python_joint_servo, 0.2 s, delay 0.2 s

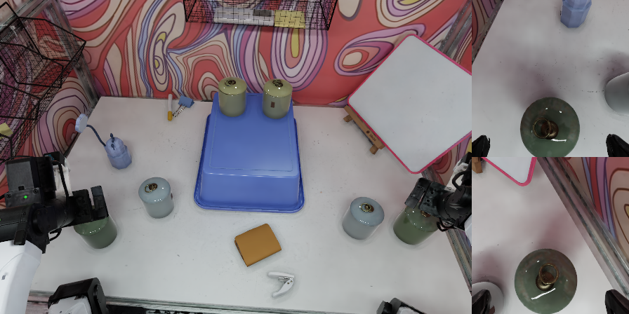R joints -27 62 48 -41 1 0, 253 -435 147, 51 -27 -82, -47 -88 0, 93. L joints 16 38 41 -54 -2 -1, 195 364 157, 58 19 -79, 32 -95 0, 93. Camera -123 -3 736, 64 4 -77, 6 -100 0
right.servo_j([-0.463, 1.077, 0.834, -0.722, 0.011, 0.003])
right.gripper.move(0.093)
left.servo_j([0.287, 0.664, 0.712, -0.951, -0.027, -0.015])
left.gripper.move(0.093)

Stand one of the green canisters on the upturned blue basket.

right.gripper.move(0.094)
left.servo_j([0.290, 0.685, 0.698, -0.957, -0.013, 0.001])
left.gripper.move(0.094)
